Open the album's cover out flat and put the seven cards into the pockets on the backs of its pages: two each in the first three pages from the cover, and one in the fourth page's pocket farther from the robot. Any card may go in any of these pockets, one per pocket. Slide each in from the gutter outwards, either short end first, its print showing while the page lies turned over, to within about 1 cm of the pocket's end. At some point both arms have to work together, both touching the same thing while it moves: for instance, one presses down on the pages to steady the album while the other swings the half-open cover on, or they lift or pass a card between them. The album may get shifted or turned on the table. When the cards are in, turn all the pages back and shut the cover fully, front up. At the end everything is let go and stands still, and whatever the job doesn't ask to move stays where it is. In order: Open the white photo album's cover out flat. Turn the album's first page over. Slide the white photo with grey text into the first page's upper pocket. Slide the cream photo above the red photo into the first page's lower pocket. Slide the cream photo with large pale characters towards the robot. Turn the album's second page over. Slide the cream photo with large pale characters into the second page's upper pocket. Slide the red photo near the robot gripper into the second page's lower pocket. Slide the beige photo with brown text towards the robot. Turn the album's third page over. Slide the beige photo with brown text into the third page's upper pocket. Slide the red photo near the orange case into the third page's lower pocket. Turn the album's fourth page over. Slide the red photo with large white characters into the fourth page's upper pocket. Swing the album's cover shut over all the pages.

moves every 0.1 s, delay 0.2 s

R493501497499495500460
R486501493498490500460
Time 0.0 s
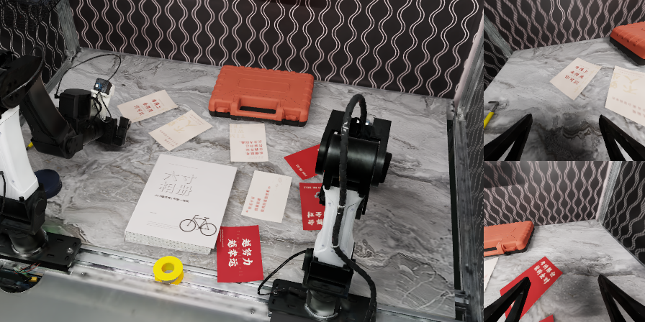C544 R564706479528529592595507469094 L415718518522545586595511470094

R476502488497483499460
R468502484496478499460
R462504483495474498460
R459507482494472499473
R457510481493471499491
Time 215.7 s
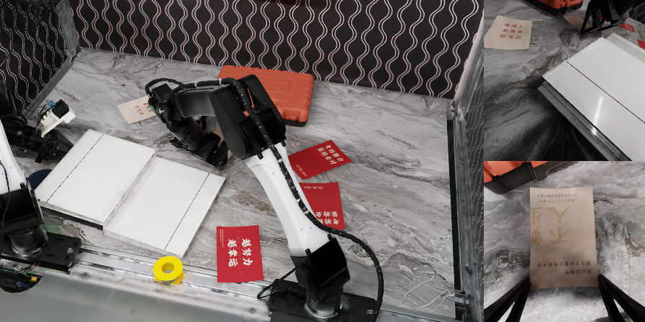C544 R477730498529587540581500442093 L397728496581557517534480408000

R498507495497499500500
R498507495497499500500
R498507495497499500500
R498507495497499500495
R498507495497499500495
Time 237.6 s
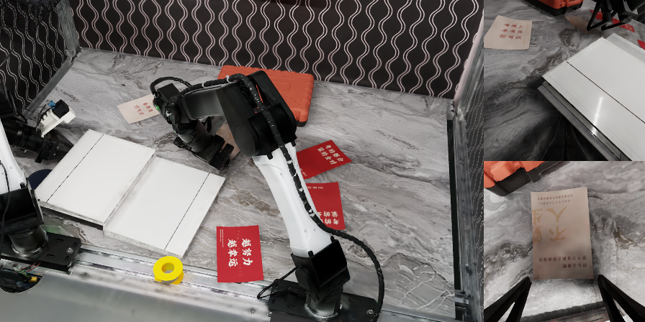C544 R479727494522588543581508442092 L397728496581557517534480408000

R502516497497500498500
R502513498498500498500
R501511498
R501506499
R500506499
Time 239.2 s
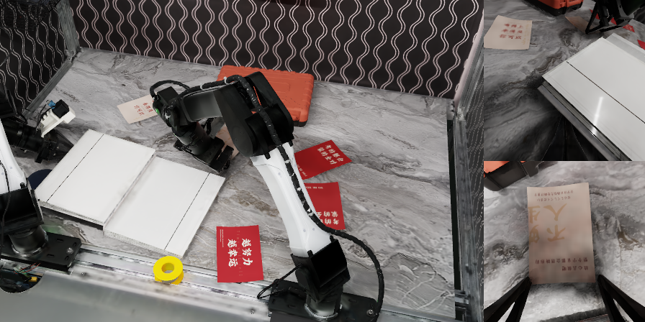C544 R479730495524588542582505442092 L397728496581557517534480408000

R493499504500503501500
R493499503499504500500
R493499501499504500500
R493500500499504500500
R493500499498503500500
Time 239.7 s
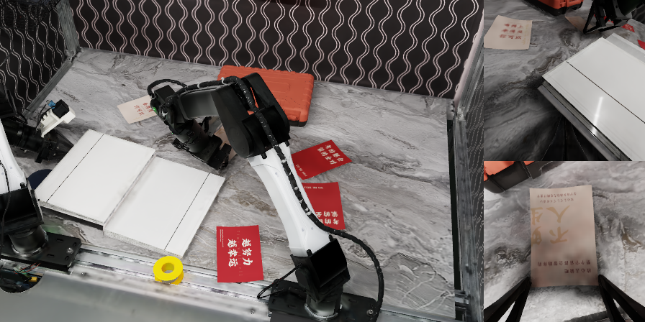C544 R478730497526588540580503441092 L397728496581557517534480408000

R493501499498503499500
R492501499498503499500
R492502498499503500500
R493503497498503500500
R494505496498503499500
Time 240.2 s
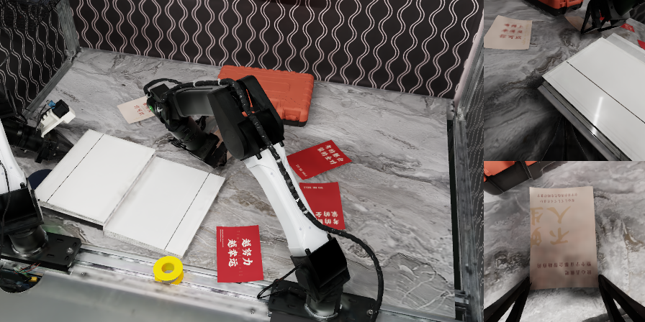C544 R477730498530587538579500438092 L397728496581557517534480408000

R493506496497503499500
R495508494497502499500
R496509493496501499500
R498509492496501499500
R498509491496501499500
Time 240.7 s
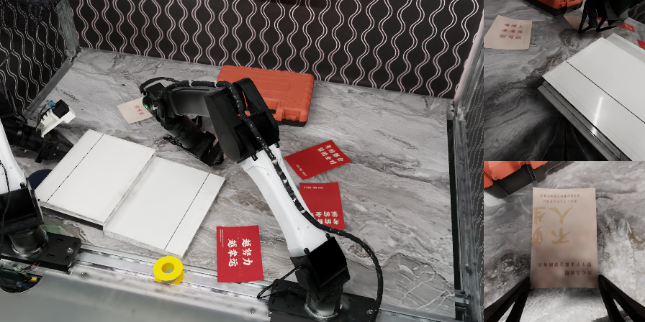C544 R476730500531587538577500436092 L397728496581557517534480408000

R498509491496500499500
R498509491496500499500
R498509491496500499500
R498509491496500499500
R498509491496500499500
R498509491496500499500
R498509491496500499495
R498509490496500499495
R498509490496500499495
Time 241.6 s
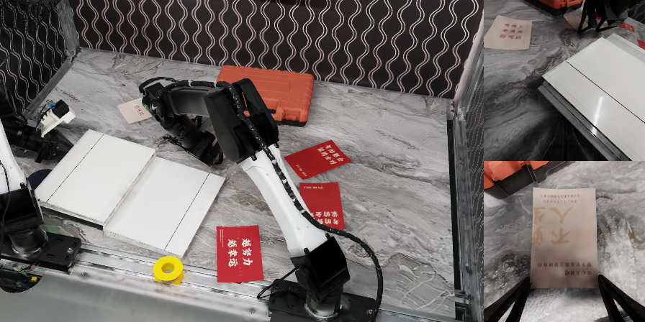C544 R475730500531587538577500436092 L397728496581557517534480408000

R499509490496500499495
R499509491496500499495
R499509491496500499508
R499509491496500499500
R499509491496500500500
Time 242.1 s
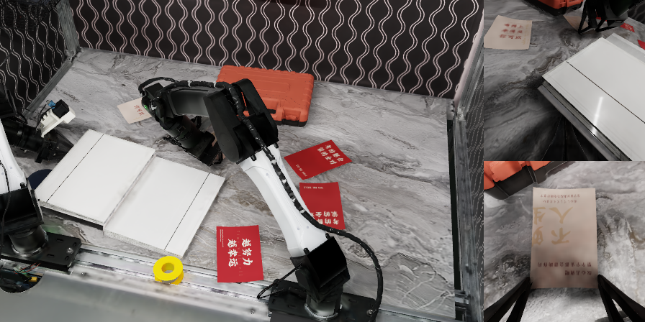C544 R475730500532587538576500436091 L397728496581557517534480408000

R499509491495500500500
R499509491495500500500
R499509491495500500500
R499509490495499500500
R499509491495499500500
R499508492496499499500
R499506493497500499500
R499504495498500499500
R499503496499500499500
R500501497
R500500499501500499500
R500498499
R500495500502500498500
R500492499502500498500
R500488499503500497500
R500481499503500497500
R500474499504500496500
R500467500505500496500
R500462502506500497500
R500465503506501498500
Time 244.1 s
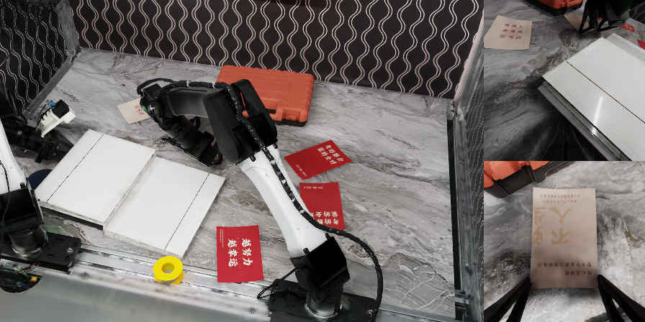C544 R475729499534586538577498436091 L397728496581557517534480408000

R501469504506501498500
R500471504506501499500
R500474504506501499500
R499475504506501500500
R499475504506501500500
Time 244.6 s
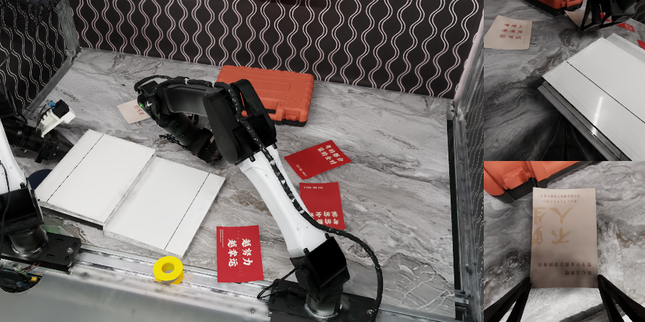C544 R475727499536585538577497436091 L397728496581557517534480408000

R499477504506500500500
R499480503505500501500
R499483503504500501500
R500488502
R500496501
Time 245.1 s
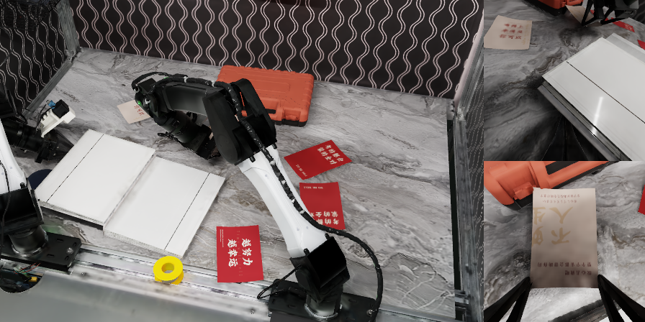C544 R475722500536583542576499436091 L397728496581557517534480408000

hold
R500502500
R500502500
R500502500
R500502500
R500502500
hold
R500502500
hold
R499502500
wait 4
R499498495499493501500
R499494490498486501500
R499490485497480501500
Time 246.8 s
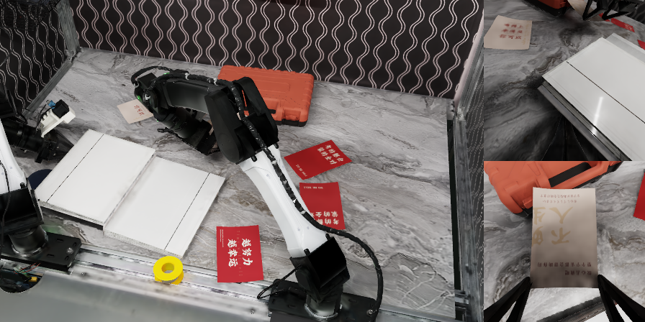C544 R475720500536583543577500436091 L397728496581557517534480408000

R494481487499475504500
R490478489500473505500
R488481489499471505500
R487485489498471504500
R488488487498470504500
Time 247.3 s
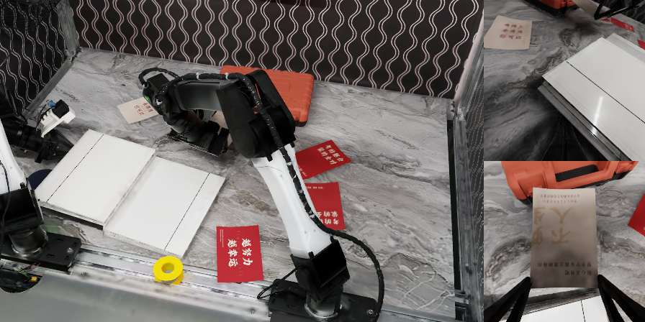C544 R478715493525585547591497458091 L397728496581557517534480408000

R489489486498470503500
R490488486498470503500
R490488488498470503500
R490489487498470503500
R491491486498470503500
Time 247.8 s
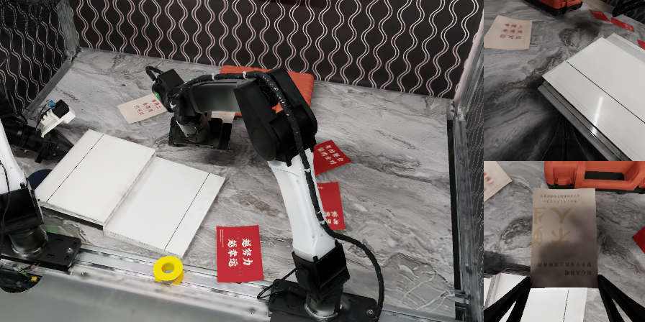C544 R476711486507587548600497491091 L397728496581557517534480408000

R493492485498470503500
R493492486498470503500
R492492485498470503500
R492493485498470503500
R492494484497470503500
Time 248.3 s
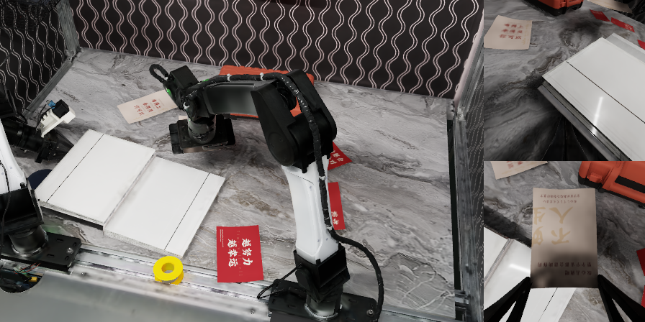C544 R475708480491589544597498524091 L397728496581557517534480408000

R493494483497470502500
R493495482497470502500
R495497479497469501500
R496499477497469501500
R496500477497469501500
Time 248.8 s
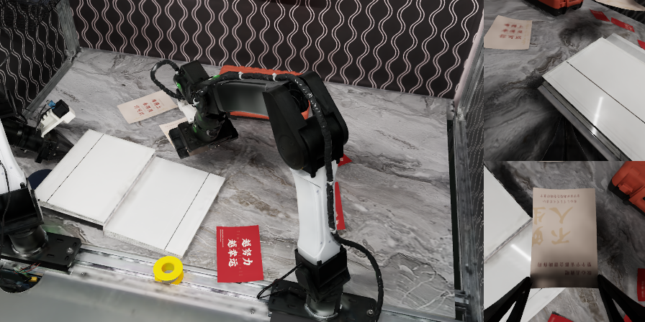C544 R474705475478591536584499555091 L397728496581557517534480408000

R495500477496470501500
R495501477496470501500
R496501477496470501500
R495501477497469501500
R495502479497471502500
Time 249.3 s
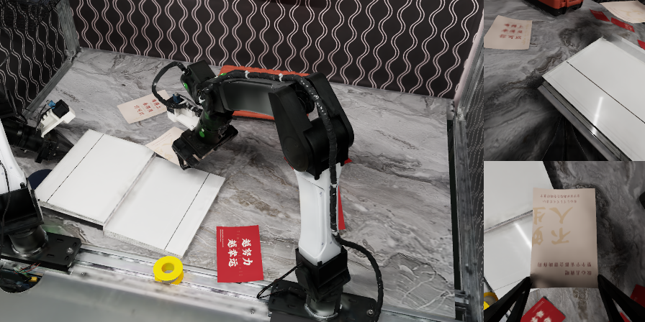C544 R473706469470593523561500579091 L397728496581557517534480408000

R495501483498477502500
R495503488498484503500
R496505492498489503500
R496508493498491504500
R496510493497492504500
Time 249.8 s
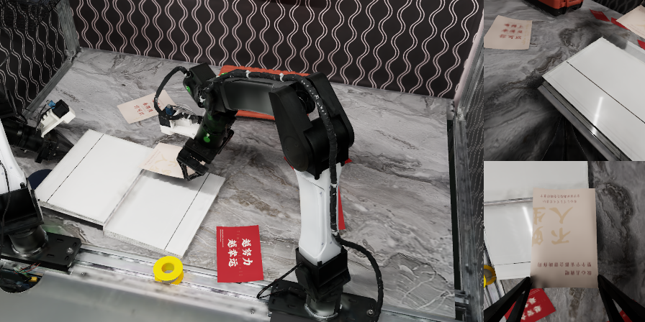C544 R473706464468594514540500592091 L397728496581557517534480408000

R497513492497493503500
R496513493497494503500
R496512494497496503500
R496510495497497503500
R496509496497498503500
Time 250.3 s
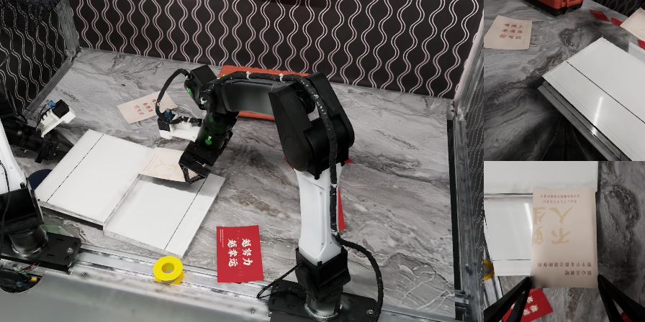C544 R473708463467594512534500594091 L397728496581557517534480408000

R496509495497498503500
R496509495497498503500
R496509495497498503500
R497508496497498503500
R497505498498499502500
R498503500
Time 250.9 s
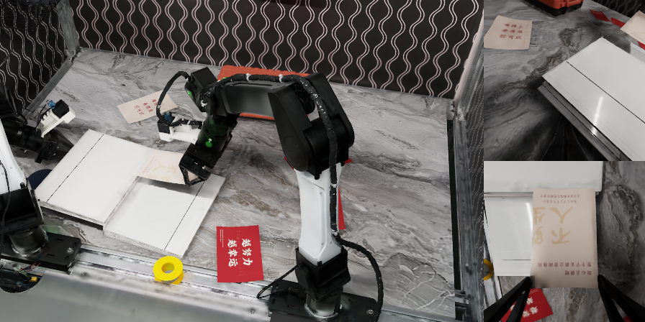C544 R473709462465593511533502594091 L397728496581557517534480408000

hold
hold
hold
hold
R501502502500500501500
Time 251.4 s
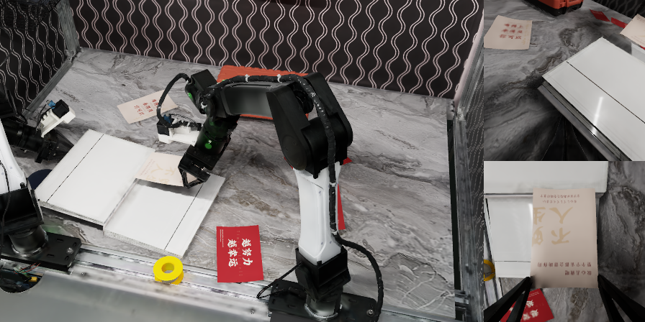C544 R472710462464593509533503595091 L397728496581557517534480408000

R500504504
R500506506500500502500
R499507506500500502500
R497507505
R495506503
R494506502
R493506502
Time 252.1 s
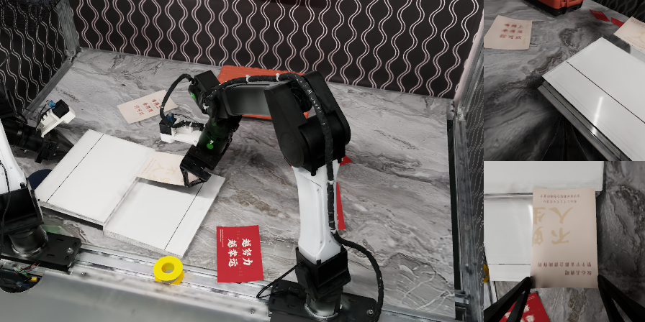C544 R472712465462592510533504594091 L397728496581557517534480408000

R493506502
R493506502
R492504502
R491503502
R490503501
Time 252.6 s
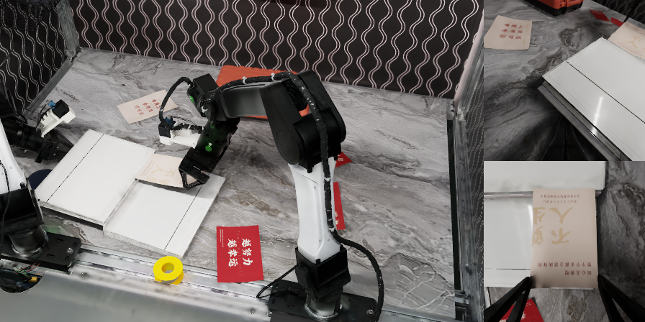C544 R471715466462592509533504594091 L397728496581557517534480408000

R489503502
R489502502
R489502503
R486501504
R484500505
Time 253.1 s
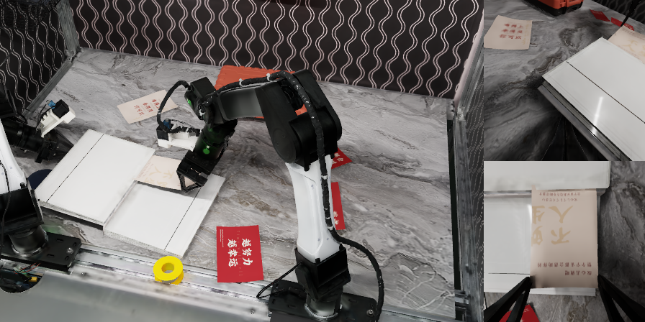C544 R470718466462592508533505594091 L397728496581557517534480408000

R481498506
R500500500500500500500
R500500500500500500500
hold
R498499498
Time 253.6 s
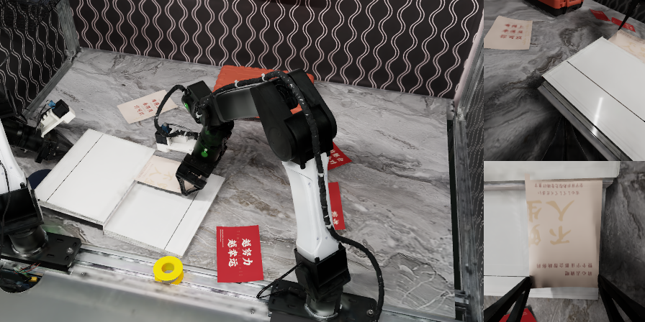C544 R470720466465593508533505594091 L397728496580557517534480408000

R498499499
R499498498
R501498498
R502498497
R503498496
R504497496
R506496495
R507495495501500499500
R508494494
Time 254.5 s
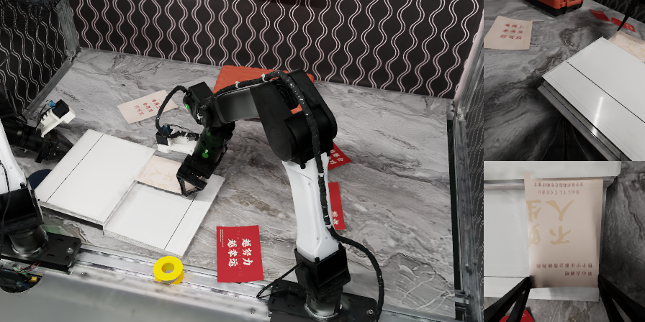C544 R470721466464593508533505594091 L397728496580557517534480408000

R508492495
R509491496
R507491497
R506491498
R504487498
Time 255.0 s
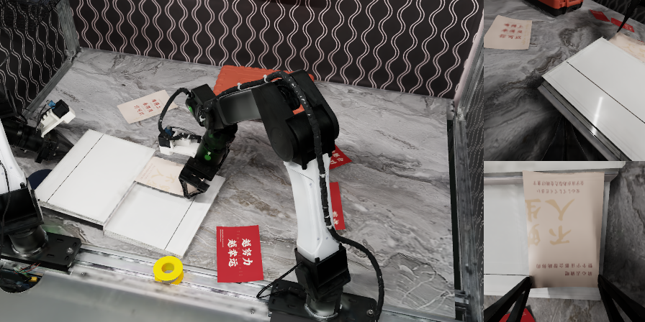C544 R472722465465593507533506594091 L397728496581557517534479408000

R503483499
R503481499502500498500
R502478500502500498500
R501476502503500498500
R501475504504500498500
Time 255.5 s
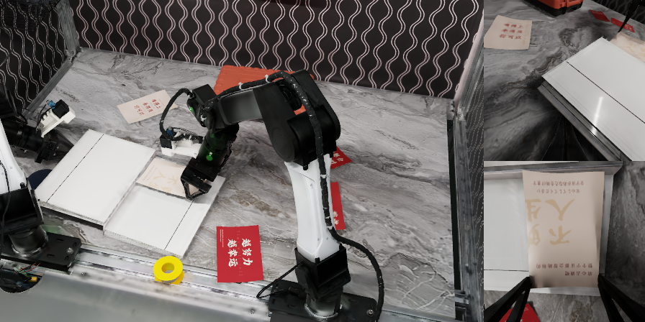C544 R473721463466594505533507594091 L397728496581557517534479408000

R501475504504500498500
R501475503503500498500
R501477503503500499500
R501480502504500499500
R501484502504500499500
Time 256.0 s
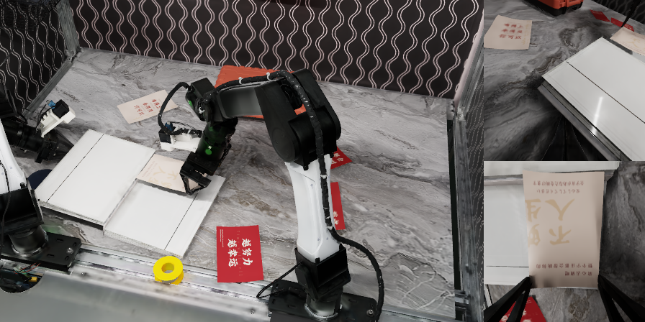C544 R472717465467594505533507594091 L397728496581557517534479408000

R501484502504500499500
R501484502504500499500
R500484503504500500500
R499485503504500500500
R498490502503500500500
